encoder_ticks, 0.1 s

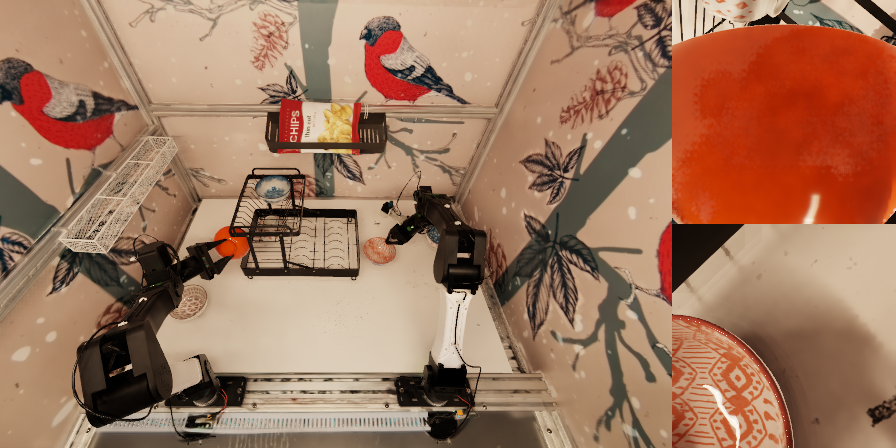R joints -3 129 107 -61 -30 -48, 469 -241 73, 14 49 -86, 75 -62 -23, 39. L joints 24 71 33 11 61 -101, 338 290 189, 74 -62 -25, 53 32 78, 48. Camera -139 -32 861, 65 -1 -76, 0 -100 1
2015,3510,3271,1359,1710,1506,39,2322,2856,2419,2170,2746,894,48

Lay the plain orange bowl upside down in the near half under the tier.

2031,3517,3230,1431,1712,1531,40,2288,2932,2491,2166,2699,830,5
